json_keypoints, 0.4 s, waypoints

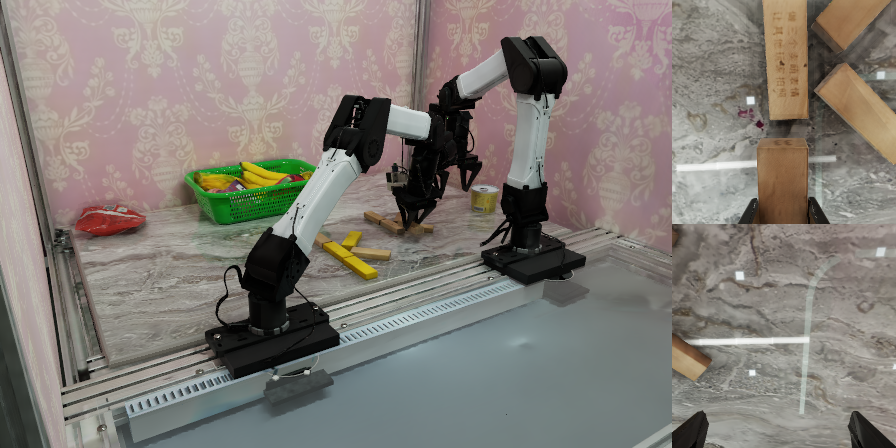R 258 -326 95, -2 -1 -100, -2 -100 1, 85. L 216 -160 49, 25 -3 -97, -4 -100 3, 24. Camera -706 584 492, 81 -47 -36, -50 -86 -1
{"right": {"points": [260.4, -324.8, 214.6, 259.5, -273.4, 94.2, 257.4, -377.9, 95.0]}, "left": {"points": [185.5, -155.6, 165.0, 214.9, -181.6, 49.5, 216.6, -137.8, 48.4]}}

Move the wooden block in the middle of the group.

{"right": {"points": [254.3, -341.7, 223.8, 254.4, -288.6, 104.0, 254.4, -394.0, 103.7]}, "left": {"points": [184.5, -158.1, 159.1, 216.2, -174.6, 43.4, 216.4, -142.3, 43.4]}}
